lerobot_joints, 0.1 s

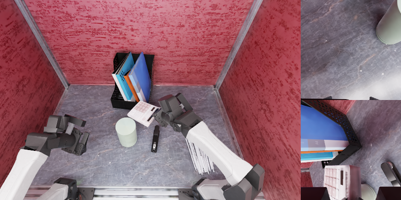R joints 37 76 75 -43 14 76, 300 -85 247, 71 22 -67, -43 -62 -66, 19. L joints -7 52 56 -66 7 12, 170 273 164, 45 -17 -88, -35 -94 0, 66. Camera -125 -60 887, 64 -1 -77, 1 -100 1
{"right_j1.pos": 36.6, "right_j2.pos": 75.7, "right_j3.pos": 75.4, "right_j4.pos": -43.3, "right_j5.pos": 14.5, "right_j6.pos": 75.6, "right_grip.pos": 26, "left_j1.pos": -7.2, "left_j2.pos": 51.6, "left_j3.pos": 56.2, "left_j4.pos": -66.4, "left_j5.pos": 6.6, "left_j6.pos": 11.7, "left_grip.pos": 89}

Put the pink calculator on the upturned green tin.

{"right_j1.pos": 47.2, "right_j2.pos": 77.9, "right_j3.pos": 80.1, "right_j4.pos": -41.2, "right_j5.pos": 21.2, "right_j6.pos": 81.4, "right_grip.pos": 0, "left_j1.pos": -7.2, "left_j2.pos": 51.6, "left_j3.pos": 56.2, "left_j4.pos": -66.4, "left_j5.pos": 6.6, "left_j6.pos": 11.7, "left_grip.pos": 89}
